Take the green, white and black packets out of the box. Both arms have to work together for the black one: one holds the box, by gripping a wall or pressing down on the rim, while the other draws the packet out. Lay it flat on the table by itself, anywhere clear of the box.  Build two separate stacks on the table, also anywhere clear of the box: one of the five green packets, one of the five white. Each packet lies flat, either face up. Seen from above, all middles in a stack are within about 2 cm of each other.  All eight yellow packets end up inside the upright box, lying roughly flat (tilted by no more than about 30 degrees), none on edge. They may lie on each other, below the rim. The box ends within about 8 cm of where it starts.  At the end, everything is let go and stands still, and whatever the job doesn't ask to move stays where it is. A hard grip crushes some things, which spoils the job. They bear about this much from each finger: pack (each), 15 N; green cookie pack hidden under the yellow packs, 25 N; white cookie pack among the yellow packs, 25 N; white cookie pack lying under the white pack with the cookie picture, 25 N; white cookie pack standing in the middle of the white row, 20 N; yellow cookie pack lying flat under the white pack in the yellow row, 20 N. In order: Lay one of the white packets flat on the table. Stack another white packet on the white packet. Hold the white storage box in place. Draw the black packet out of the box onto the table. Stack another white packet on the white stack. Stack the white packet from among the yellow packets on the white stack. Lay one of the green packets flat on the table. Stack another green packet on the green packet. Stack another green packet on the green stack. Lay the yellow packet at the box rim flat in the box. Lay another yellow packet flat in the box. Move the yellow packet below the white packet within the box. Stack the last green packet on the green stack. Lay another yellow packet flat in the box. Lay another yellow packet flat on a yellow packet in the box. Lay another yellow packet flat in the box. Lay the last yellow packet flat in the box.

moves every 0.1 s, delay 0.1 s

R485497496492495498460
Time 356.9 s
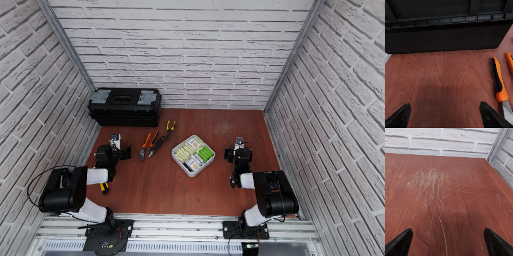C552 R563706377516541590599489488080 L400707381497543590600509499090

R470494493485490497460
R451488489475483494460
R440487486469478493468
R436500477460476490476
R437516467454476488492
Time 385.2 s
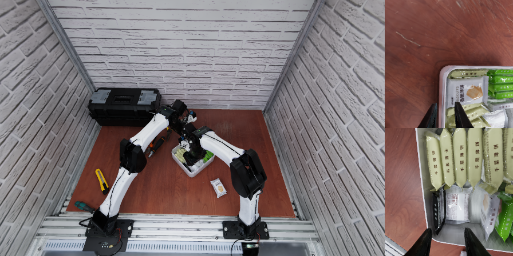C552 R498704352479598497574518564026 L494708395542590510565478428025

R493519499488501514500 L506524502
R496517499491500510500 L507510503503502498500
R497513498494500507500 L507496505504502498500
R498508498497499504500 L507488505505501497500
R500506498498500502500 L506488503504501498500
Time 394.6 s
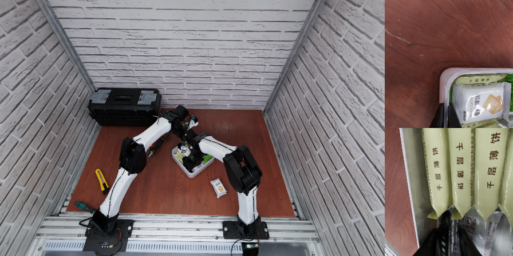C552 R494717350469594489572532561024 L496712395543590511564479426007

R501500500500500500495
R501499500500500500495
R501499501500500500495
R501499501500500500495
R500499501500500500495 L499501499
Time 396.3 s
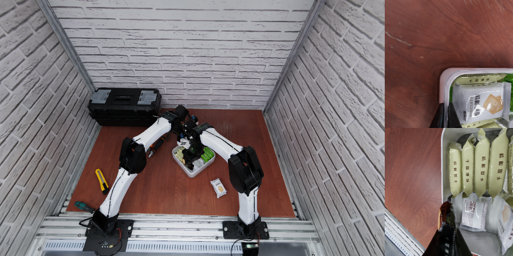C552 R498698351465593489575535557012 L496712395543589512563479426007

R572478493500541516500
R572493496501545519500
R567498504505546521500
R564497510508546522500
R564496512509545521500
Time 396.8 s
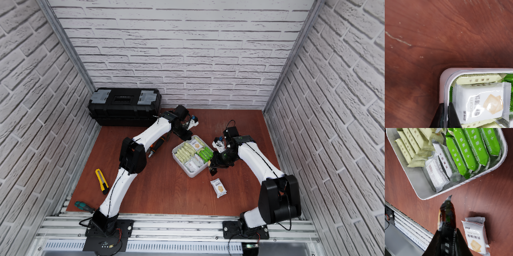C552 R531697343448585509586551504012 L496712395543589512563479426007

R565496512509544520500
R567498511509543520500
R557509510509537516500
R547519509509530513500
R526529510509516507500
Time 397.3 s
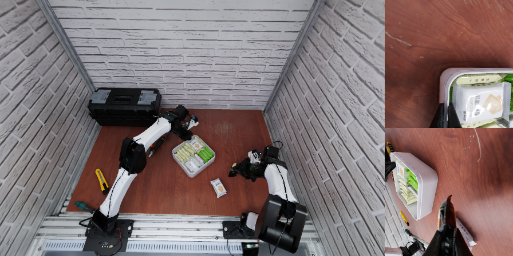C552 R556704341445573541560568458012 L496712395543589512563479426007

R515534513510508503500
R509524515510502499500
R508512516511501497500
R509502517511501495500
R508503515510501496500
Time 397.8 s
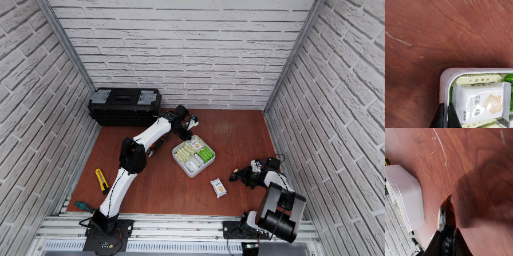C552 R559715342445569546554572456012 L496712395543589512563479426007

R506508510507501497500
R505510508506501497500
R505505508506501497500
R506500509507501497500
R506497510507501497500
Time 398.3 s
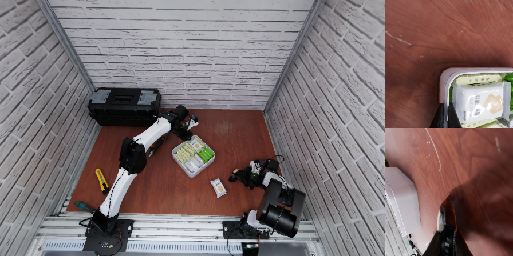C552 R559718342445569547554572457012 L496712395543590511564479426007

R505497508506501497500
R504497507505501498500
R504497506505501498500
R504497505504501498500
R503497504503501498500
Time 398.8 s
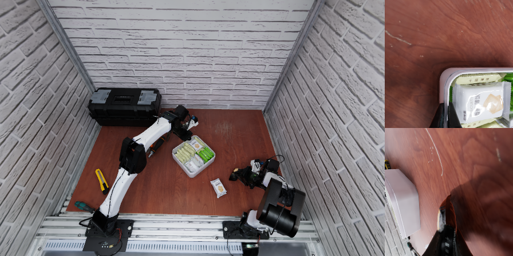C552 R559718343446568549555573459012 L496712395543590511564479426007

R502497503
R502498502
hold
hold
hold
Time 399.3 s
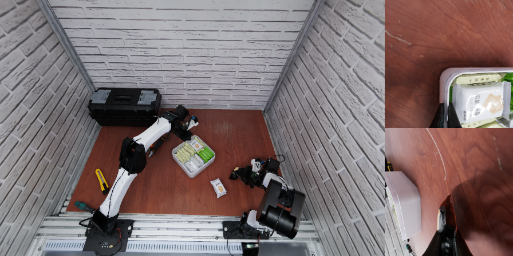C552 R560718344447568551555573460012 L496712395543590511564479426007

hold
R505492495500500500538 L500496500500500500514
R510484490500500500538 L500493500500500500509
R512472488500499500521 L499481500
R509464489 L498469500
R492456493500491497500 L485454495
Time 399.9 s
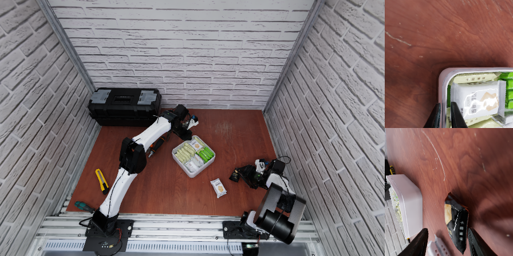C552 R565711343450568554556573460049 L497706396545588513563479425016

R477453495499486494500 L470453488497500502500
R455467499498476487500 L447468476494500505500
R442485502497469479500 L432465474497500504500
R437501503495466474500 L424465472
R442506507497467470500 L429466478504501499500
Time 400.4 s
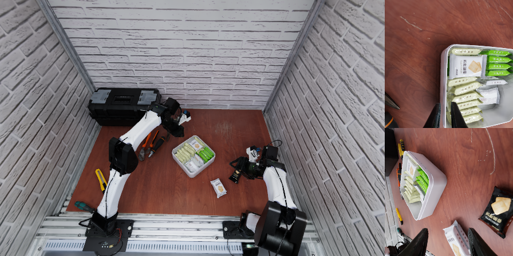C552 R545698344445575537577563487049 L478693387542591508565476428016

R448506514499469468500 L442482484505503499500
R450506518502469466500 L452497486504504500500
R450506518503468466500 L472504492503504500500
R450506518504466465500 L488503496502504500500
R451507517504465465500 L499498501503504500500
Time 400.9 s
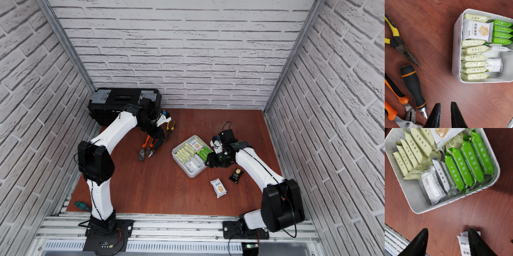C552 R518699350463592514590532531049 L460689382543590510566477428016

R452509515504464465500 L500497501503503500500
R467517510503471470500 L500497500502502500500
R482523506502478475500 L499497500
R501520501501487482500 L499498499
R508512502501493487500 L499498499
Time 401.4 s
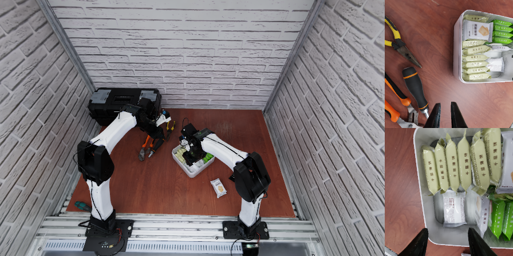C552 R499704354486599508578506563049 L460689382543590511564478426016

R508503502501496492500 L500498499
R505501502501498494500
R504501502500498495500
R503501502500498496500
R502502501500499497500
